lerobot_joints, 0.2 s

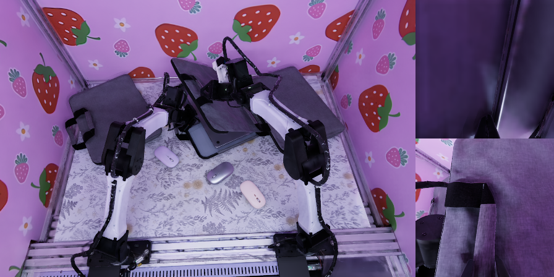R joints 24 124 106 -19 -25 28, 522 -2 188, 49 68 -54, 33 -72 -61, 20. L joints -21 138 101 -21 26 -59, 507 38 15, 30 -58 -76, 40 -65 65, 0. Camera -89 5 910, 49 -1 -87, -4 -100 -2
{"right_j1.pos": 23.8, "right_j2.pos": 123.6, "right_j3.pos": 105.7, "right_j4.pos": -18.8, "right_j5.pos": -25.4, "right_j6.pos": 28.3, "right_grip.pos": 21, "left_j1.pos": -20.6, "left_j2.pos": 137.7, "left_j3.pos": 101.2, "left_j4.pos": -21.2, "left_j5.pos": 25.9, "left_j6.pos": -58.5, "left_grip.pos": 0}

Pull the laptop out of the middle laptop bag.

{"right_j1.pos": 23.7, "right_j2.pos": 124.0, "right_j3.pos": 106.2, "right_j4.pos": -19.6, "right_j5.pos": -26.9, "right_j6.pos": 28.2, "right_grip.pos": 0, "left_j1.pos": -21.8, "left_j2.pos": 138.7, "left_j3.pos": 101.7, "left_j4.pos": -19.1, "left_j5.pos": 24.9, "left_j6.pos": -59.0, "left_grip.pos": 14}
